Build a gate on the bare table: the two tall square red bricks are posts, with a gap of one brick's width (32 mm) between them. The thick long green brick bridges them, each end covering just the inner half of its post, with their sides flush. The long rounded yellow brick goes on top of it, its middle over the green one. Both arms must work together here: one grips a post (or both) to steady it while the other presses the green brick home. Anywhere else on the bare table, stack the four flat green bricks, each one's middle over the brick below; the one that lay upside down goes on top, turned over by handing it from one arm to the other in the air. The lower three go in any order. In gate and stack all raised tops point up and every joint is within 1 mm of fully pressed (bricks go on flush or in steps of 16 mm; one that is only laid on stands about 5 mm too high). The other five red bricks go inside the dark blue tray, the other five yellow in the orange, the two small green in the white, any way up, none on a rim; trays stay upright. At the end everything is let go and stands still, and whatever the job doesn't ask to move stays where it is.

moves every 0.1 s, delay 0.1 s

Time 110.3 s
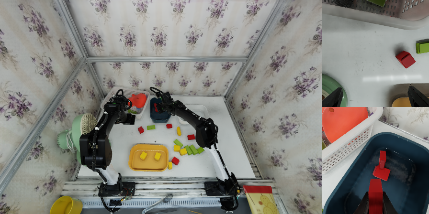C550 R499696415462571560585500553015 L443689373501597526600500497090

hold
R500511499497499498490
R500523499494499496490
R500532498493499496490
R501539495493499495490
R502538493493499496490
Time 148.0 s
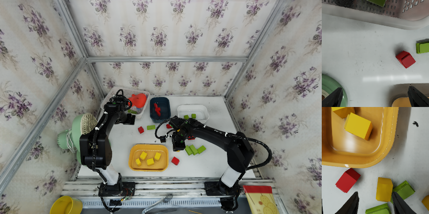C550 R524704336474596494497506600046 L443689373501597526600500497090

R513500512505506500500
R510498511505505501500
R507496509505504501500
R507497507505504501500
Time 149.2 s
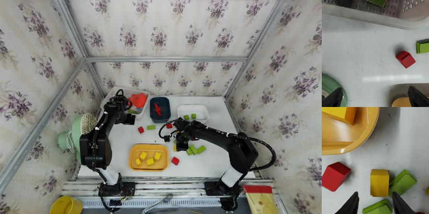C550 R529708339475597499505503600046 L443689373501597526600500497090

R503493504503501501500
R502494504
R502496502
R501500501
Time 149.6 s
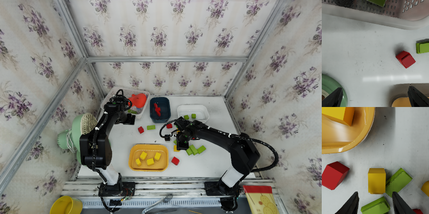C550 R530706340474597502506500600046 L443689373501597526600500497090

hold
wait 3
R498507500
R496513500
R494519500
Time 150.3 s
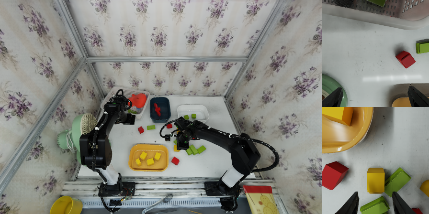C550 R530707340474597502506499600046 L443689373501597526600500497090

R493522500
R493523500
R493521500
R493518499
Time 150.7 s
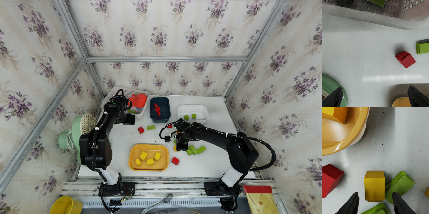C550 R529712341474597502507499600046 L443689373501597526600500497090

R493515499
R494515499
R494515498
R495516498
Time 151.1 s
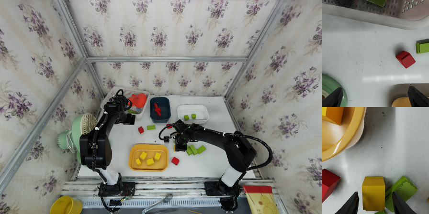C550 R528715341473596503507499600046 L443689373501597526600500497090

R496515497
R497512497
R497510497
R497508497
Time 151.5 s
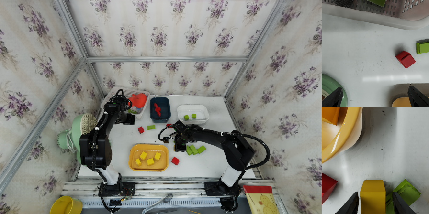C550 R527716341473596503507498600046 L443689373501597526600500497090

R498508496
R498508496
R498508496
R499507497
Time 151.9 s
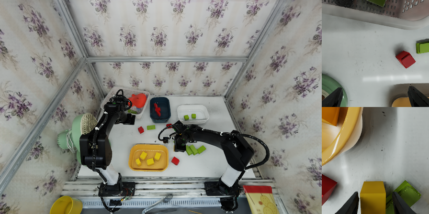C550 R527718341474596503507499600046 L443689373501597526600500497090

R499504499
hold
hold
hold
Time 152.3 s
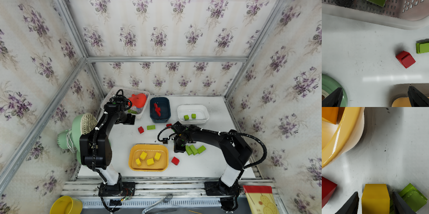C550 R527719340474597502507500600046 L443689373501597526600500497090

R500500500500499500460
R500499500501499500460
R500499500501500500470
R500499500500500500470
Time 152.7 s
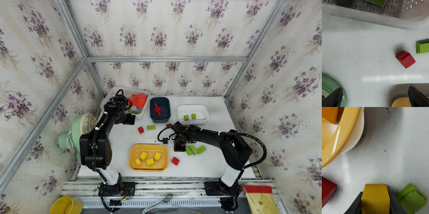C550 R527719340474597502507500600031 L443689373501597526600500497090

R500499500500499500470
R499497500
R499495499
R497489498
R496483496
R494472495
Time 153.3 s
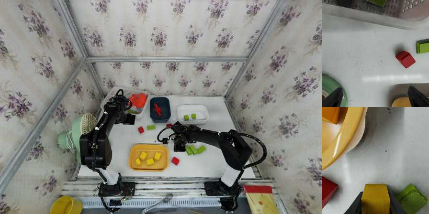C550 R526718340475597501506500600031 L443689373501597526600500497090

R493464495
R491449495502503502490
R490439493502505503490
R485435491501508504490
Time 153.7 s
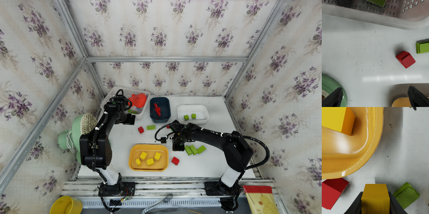C550 R522708339474597502506499600031 L443689373501597526600500497090

R481436490500511505490
R474454488499511504490
R470470486499512503490
R466482486498512503490
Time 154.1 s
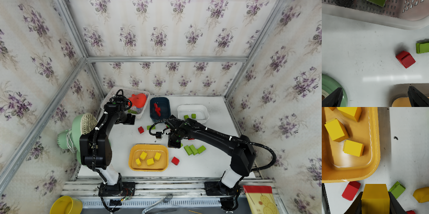C550 R512691336469595507512497599031 L443689373501597526600500497090

R477491492498510501490
R474499495498510502490
R470502496499510503490
R462502495500510504490
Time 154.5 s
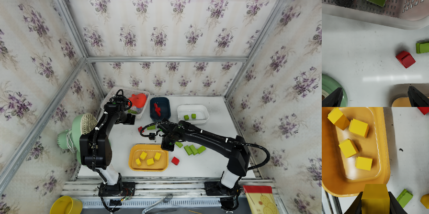C550 R504692332469595507520499598031 L443689373501597526600500497090

R463500497501508505490
R467499500502508506490
R473499503502508506490
R475500504502508506490
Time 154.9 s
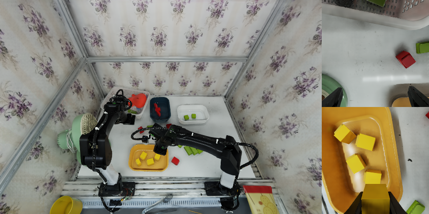C550 R494694328468594508524500597031 L443689373501597526600500497090

R476500504502507505490
R478499503502505505490
R481497504502504505490
R486495505502504505490
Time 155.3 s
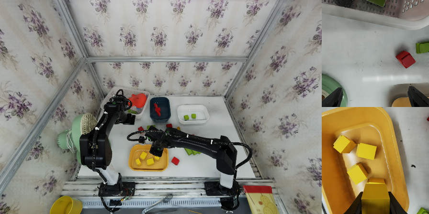C550 R489697328467594510528500596031 L443689373501597526600500497090

R487495506502504504490
R486496505502503504490
R485497504502503504490
R485498503501503504490
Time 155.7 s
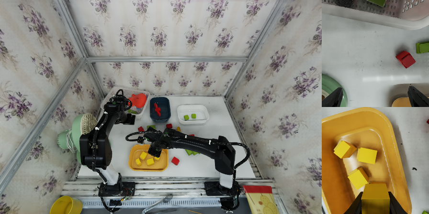C550 R487698327466594511530500595031 L443689373501597526600500497090

R487496504501503504490
R489494506502502504490
R492493506502502504490
R493493506502501504490
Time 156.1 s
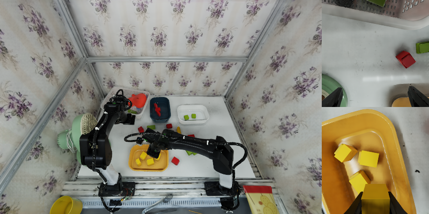C550 R486699327466593511531500595031 L443689373501597526600500497090

R493493505502501503490
R494494505501501503490
R495494504
R496496503
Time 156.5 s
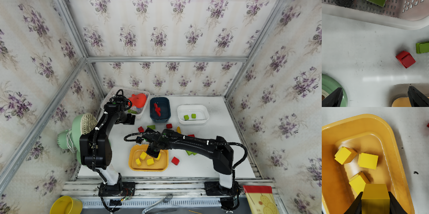C550 R485697328464593512531499595031 L443689373501597526600500497090

R498498502
hold
hold
hold
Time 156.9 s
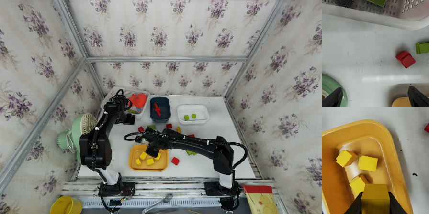C550 R484697328463592513532499595031 L443689373501597526600500497090

hold
R500510500501500501490
R500519501502500502490
R501528501
R503529501
R501524502502501502490
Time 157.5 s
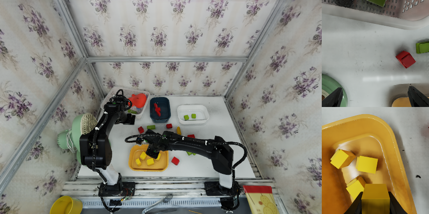C550 R484703328462592513532499595031 L443689373501597526600500497090

R500521501
R501519501
R501515501
R502512501
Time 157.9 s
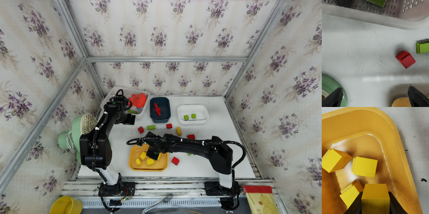C550 R483707329460591515532498595031 L443689373501597526600500497090

R504513500
R505515499
R506517498
R506517498
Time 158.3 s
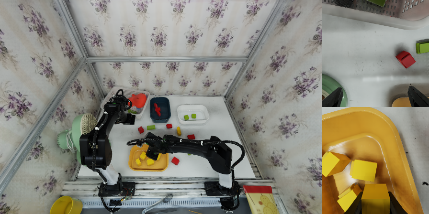C550 R483709329459590515532498595031 L443689373501597526600500497090

R506513499
R505510499
R506508499
R506508498
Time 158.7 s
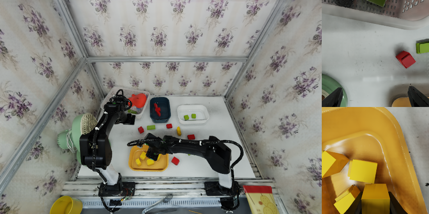C550 R483711329459590516532498595031 L443689373501597526600500497090

R507508498
R507508498
R506507498
R503503499
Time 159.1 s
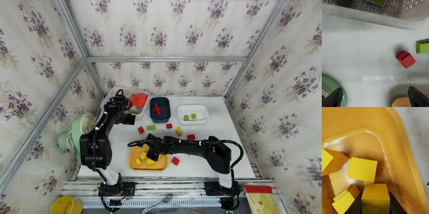C550 R484712329461591515532498595031 L443689373501597526600500497090

hold
hold
hold
R500500500500500500514
R500500500500500500512
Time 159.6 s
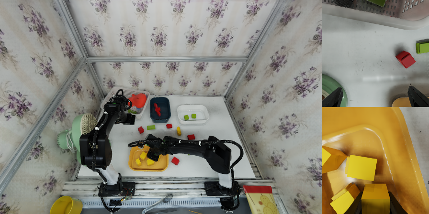C550 R484713329461591515533498595031 L443689373501597526600500497090

R500500500500500500511
hold
hold
hold
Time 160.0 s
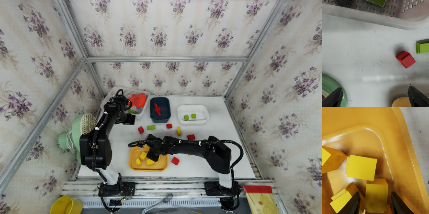C550 R484713329461591515533498595042 L443689373501597526600500497090

R500496500
R501491500
R503477501
R504463502500499499500
R514448508501496497500
R525437513501494496500
R539447517501492493500
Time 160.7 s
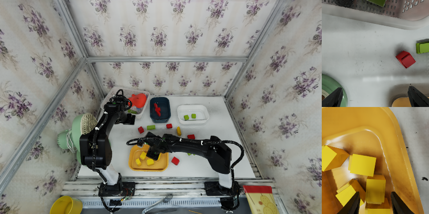C550 R486704331464592515532497595042 L443689373501597526600500497090

R547462516501491492500
R550477512500489490500
R539485505499489492500
R538488505498489493500
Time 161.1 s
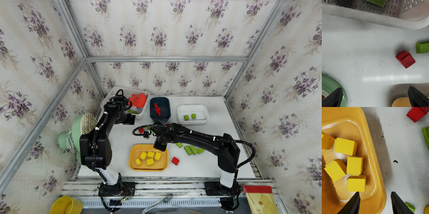C550 R499696339471595515528493596042 L443689373501597526600500497090

R540489506498488493500
R545489509498488493500
R538489506498490495500
R538490504498489495505
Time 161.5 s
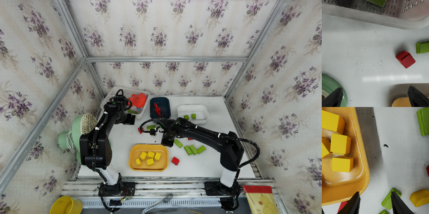C550 R511696344478597513522492597042 L443689373501597526600500497090

R539492504498488495505
R543493507497487494500
R537492505497489495500
R536494505497489495500
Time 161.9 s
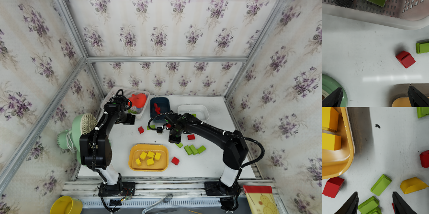C550 R523696349483598510515493599047 L443689373501597526600500497090

R537496504497488495500
R541498506497488494500
R536498504498489495500
R536500504498489495500
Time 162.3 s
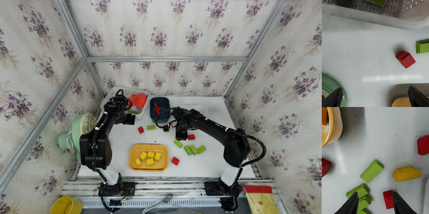C550 R534698354488599507509494599047 L443689373501597526600500497090

R537504505497488494500
R540506507497488493500
R535505506497489494500
R531509503496489494500
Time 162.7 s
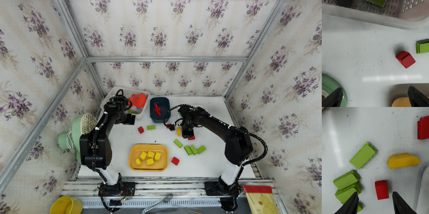C550 R544700359492599506502494600047 L443689373501597526600500497090

R526512501496490494500
R525514500495491494500
R522513499495492495500
R519510500496493496500
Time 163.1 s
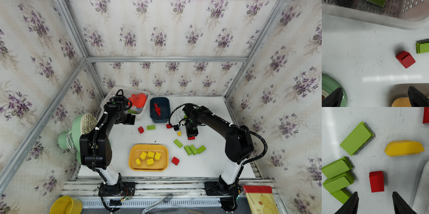C550 R551703361496600504496496600047 L443689373501597526600500497090

R515508498496493496500
R510506496496494497500
R509506496496495497500
R510505496496496498500
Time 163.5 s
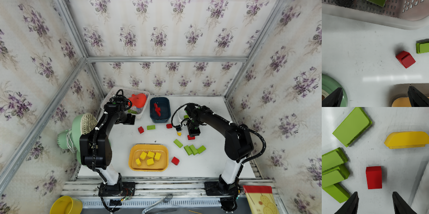C550 R554705362498600503492496600047 L443689373501597526600500497090

R511506497496496498500
R511506497496496498500
R510507496496496498500
R508505494496496498500
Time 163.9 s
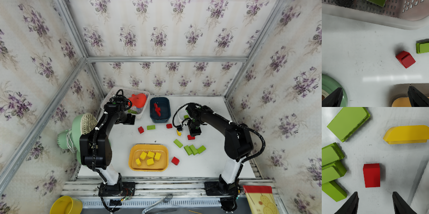C550 R556706363499600503491496599047 L443689373501597526600500497090

R506503493496497498500
R504502493496497499500
R504502492496498499500
R503502492496498499500
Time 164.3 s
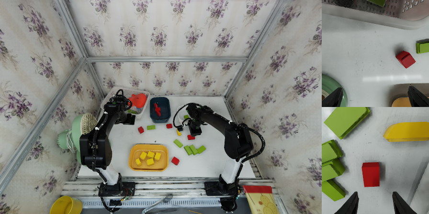C550 R557706364499600504490496599047 L443689373501597526600500497090

R503502492496498499500
R503502493496498499500
R503502494496499499500
R502501495
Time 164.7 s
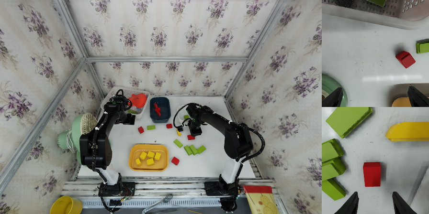C550 R558707363500600502488498599047 L443689373501597526600500497090

R501500497
R499499499
R499498500
R498498501
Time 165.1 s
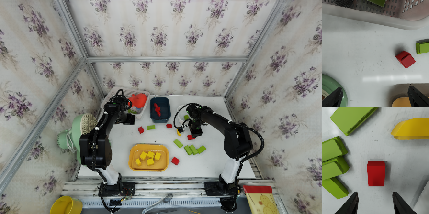C550 R558707362501600500488501599047 L443689373501597526600500497090

R498498501
R498498501
R498498502
R498498502
R499498502
R499498502
R499499502
hold
